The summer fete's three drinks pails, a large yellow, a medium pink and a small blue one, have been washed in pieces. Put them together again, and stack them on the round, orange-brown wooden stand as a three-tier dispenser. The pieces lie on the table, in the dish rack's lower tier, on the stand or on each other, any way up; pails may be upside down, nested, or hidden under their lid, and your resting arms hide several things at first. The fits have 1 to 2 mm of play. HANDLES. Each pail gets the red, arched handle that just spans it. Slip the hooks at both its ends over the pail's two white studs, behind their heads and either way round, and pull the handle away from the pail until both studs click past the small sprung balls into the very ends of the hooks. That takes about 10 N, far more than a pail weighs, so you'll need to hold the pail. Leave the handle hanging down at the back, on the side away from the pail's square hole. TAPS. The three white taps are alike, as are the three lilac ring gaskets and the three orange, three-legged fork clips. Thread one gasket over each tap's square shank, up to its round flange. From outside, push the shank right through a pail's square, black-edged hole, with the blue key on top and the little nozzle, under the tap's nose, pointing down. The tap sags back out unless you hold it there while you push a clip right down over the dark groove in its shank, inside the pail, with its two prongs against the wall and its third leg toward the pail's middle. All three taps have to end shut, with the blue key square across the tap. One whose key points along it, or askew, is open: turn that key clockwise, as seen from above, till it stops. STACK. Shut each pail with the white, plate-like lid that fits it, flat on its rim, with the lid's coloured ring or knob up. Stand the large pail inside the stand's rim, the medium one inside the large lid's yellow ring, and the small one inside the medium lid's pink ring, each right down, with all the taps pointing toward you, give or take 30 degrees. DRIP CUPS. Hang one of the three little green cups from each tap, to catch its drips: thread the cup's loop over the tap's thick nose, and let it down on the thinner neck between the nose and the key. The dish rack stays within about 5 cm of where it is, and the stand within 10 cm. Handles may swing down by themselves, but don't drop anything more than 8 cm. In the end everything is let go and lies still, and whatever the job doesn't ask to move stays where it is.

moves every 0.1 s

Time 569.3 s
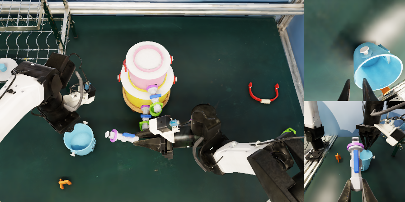C565 R497684309401514496497502600018 L450698320507599492571489431020

L502510501
L502510501
L502510500
L502511500
L502508501
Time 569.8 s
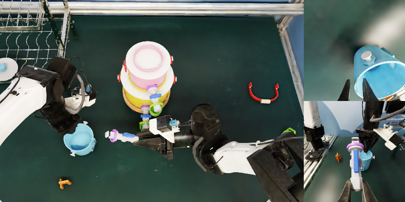C565 R497684309401514496497502600018 L450701320507599492571489430020

L501505501
L501502501
hold
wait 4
L501502499
L501502499
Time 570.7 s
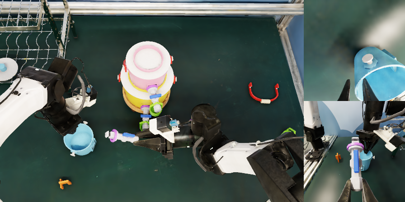C565 R497684309401514496497502600018 L450703321507599493571490431020

L501502499
hold
L500500500500500500480
L500500500500500500480
L500500500500500501494
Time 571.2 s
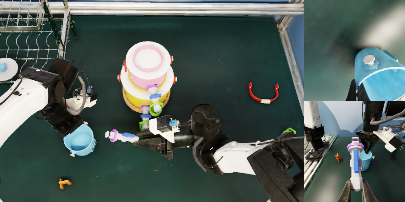C565 R497684309401514496497502600018 L450703320507599492571490431004

hold
hold
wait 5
R495508501498503496490
R491516502496506493490
R487528502494510487490
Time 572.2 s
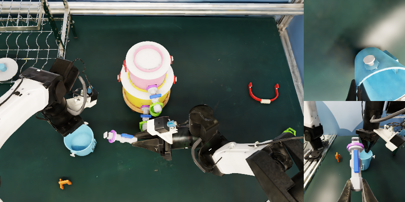C565 R495686308401517498498503600018 L450703320507600493571490431004

R485537503494513483490
R488544503494515479490
R492548504495516477490
R498537505497513482490
R502534505498512482490
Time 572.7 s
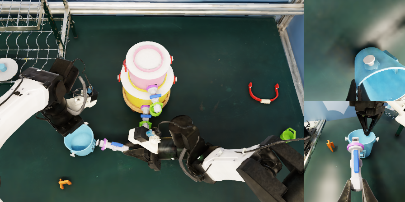C565 R491699306408537508512507599018 L450703320507600493571490431004

R503531504500511483490
R502530501500509483490
R502522501500507488490
R503519502501506488490
R502517502501505488490
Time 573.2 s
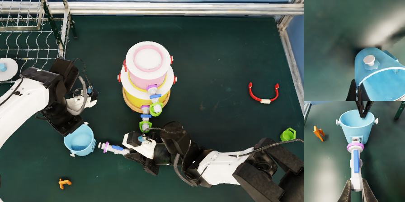C565 R491707305415551515521505598018 L450703320507600492571490431004

R501516501501504488490
R501515500501504489490
R500512501500503490490
R498510502500503490490
R495506503500502491490
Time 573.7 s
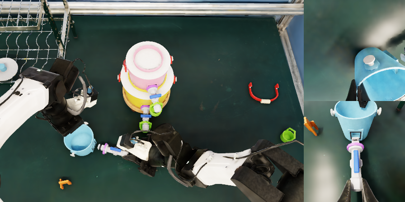C565 R490710305421558518524502597018 L450703320507600492571490431004

R496505502500502492490
R499507501499501494490
R502508500499501495490
R503507499499501496490
R502504500500501497490
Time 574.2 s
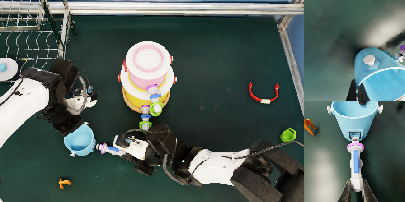C565 R489710306424562518525501597018 L450703320507600492571490431004

R501503500
R501502500
hold
hold
hold
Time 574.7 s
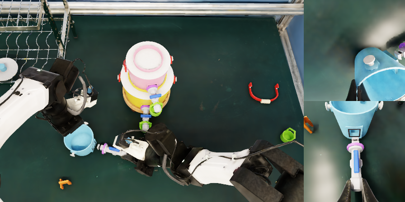C565 R489711306425564519525501597018 L450703320506600492571490431004

hold
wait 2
R498498499
R496496498499501501490
R497496498
R498496499
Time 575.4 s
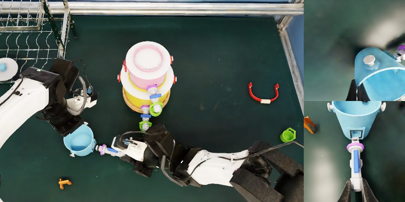C565 R488711305425564519525500597018 L450703320506599492571490431004

R497497501
R494496503
R495496503
R497498502
R501502500
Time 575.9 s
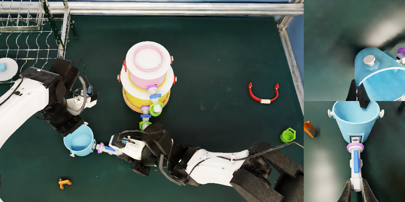C565 R487709306425563519525500597018 L450703320506599492571490431004

R501503499
R501503499
R501503499
R501503499
R501502500
hold
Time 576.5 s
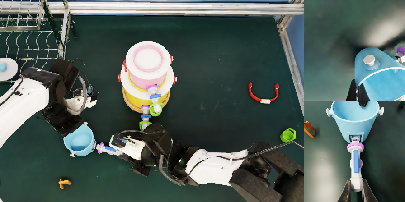C565 R487710306425563519526501597018 L450703320506599492571490431004

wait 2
R498501500
R496502500501501500490
R493501502
R490498504
R490494506
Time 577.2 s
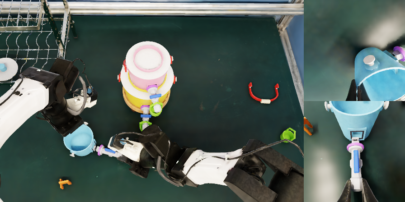C565 R486712305426565519527502596018 L450703320506600492571490431004

R489492507502501502490
R487492507502500502490
R485492507502500503490
R485491507503500503490 L503500499
R486490506503500504490 L504501498
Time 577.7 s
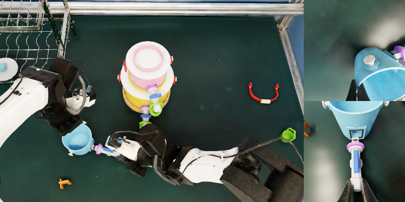C565 R485713306427566519527502596018 L449703321504600493572492431004

R487489506503500504490 L505501498499500497496
R488489506503500504490 L505501498499500497496
R488489506503500504490 L505501498499500497496
R488489506503500504490 L505501498499501497496
R488489506503500504490 L505501498499501497496
R488489506503500504490 L505501498499500497496
R488489506503499504490 L505501498499500497496
R488489506503499504490 L505501498499500497496
R488489506503500504490 L505501498
R488489506503499504490 L505501498
R488489506503499504490 L504501498
R488489506503500504490 L504501498
R494492503503500503490 L504501498
R498494502502500502490 L504500498
R502496500 L505500498
R505498499501500501490 L505500498
R506498499 L505500498
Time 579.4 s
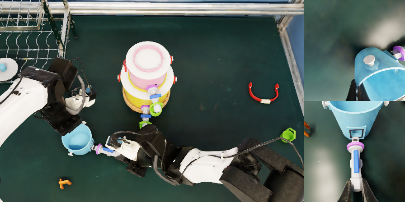C565 R485713306427566519528502596018 L449703321505600493572492431004

R505494500502500503490 L504500498
R505491501504499506490 L503500499
R503491501504499506490 L502500499
R501490501503499505490
R499490502503499504490
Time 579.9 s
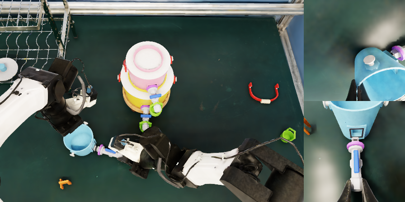C565 R486714305426564520528502596018 L450703321507599492571489431004

R499490502503499504490
R496490503503499504490
R494489504503499504490
R494489504502499503490
R494489504502499503490
R494489504502499503490
R494489504502499503490
R494489504502499503490
R494490504502499503490
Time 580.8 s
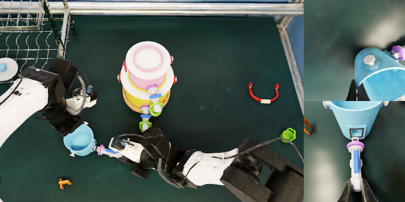C565 R486714305426564520528502596018 L450703321508599492571489431004

R494490504502499503490
R494490504503499503490
R494490504503499503490
R494491503503499503490
R494491503503499504490
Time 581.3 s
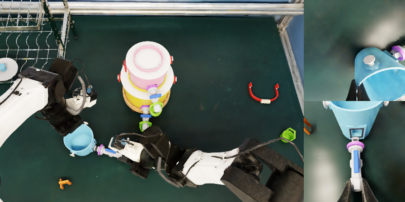C565 R486713305426565519527502596018 L450703321507599492571489431004

R495491503503500504490
R495491504503500504490
R495491503502500504490
R495491504502500503490
R495492503502500503490
R495492503502500503490
R495492503502500503490
R496492504502500503490
R496492504502500503490
R495492503502500503490
R495493502502499503490
R497495502
R497496502
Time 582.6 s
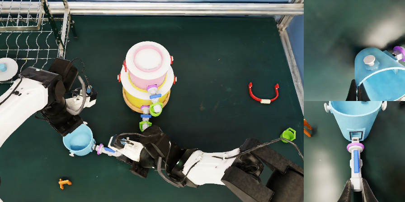C565 R486712306425563520527502596018 L450703321506600493572490431004

R497497501
R498497501
R498498501
R498498500
R498498500
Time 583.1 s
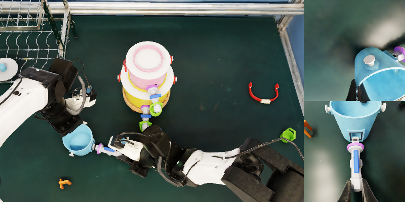C565 R486712306425563520527501596018 L450703321506600493572491431004

R499499501
L502500499
L502500499
R505508496498501497490
R506510496498501496490 L496500502
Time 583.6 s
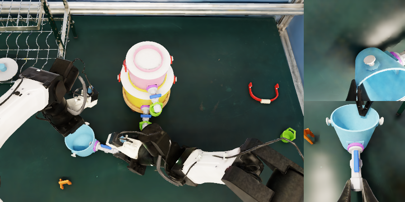C565 R483709307422559521526500597018 L451703320509599492571488431004

R507510496498501496490 L496500502
R507510497498501496490 L496500502
R507509497497500494490 L496500502
R506507497496500492490 L496500502
R506506498496499490490 L496500502
R506506497495498489490 L496500501
R506507497496499490490 L497500501
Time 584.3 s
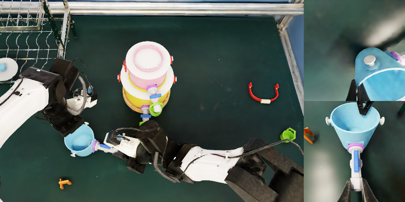C565 R483709307424562519525500597018 L451703320508599492571489431004

R506507496497499492490 L498500501
R507508496497500494490
R508508496497500495490
R507508496497501495490
R507508496497500495490
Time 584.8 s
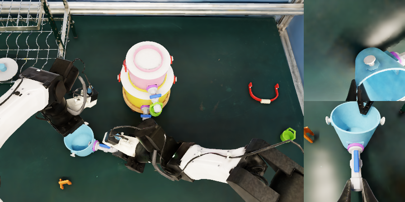C565 R483708307426564518524500597018 L451703320507599492572489431004

R507508496497500495490
R507509496497501496490
R506509496497501496490
R506509496498501497490
R506509497498501497490
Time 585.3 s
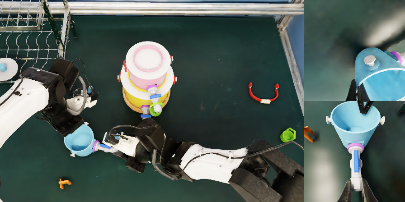C565 R483708307426565518524500597018 L451703320507599492572489431004

R505509497498501497490
R505509497498501497490
R505509497498500497490
R505509496498500497490
R505508496498500497490
R504508497498500498490
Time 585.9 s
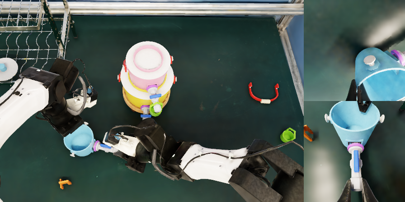C565 R484708307427566519524500597018 L451703320507599492571490431004

R504507497
R503507497
R503506497
R503506497
R503506497
R503506497
R503506497
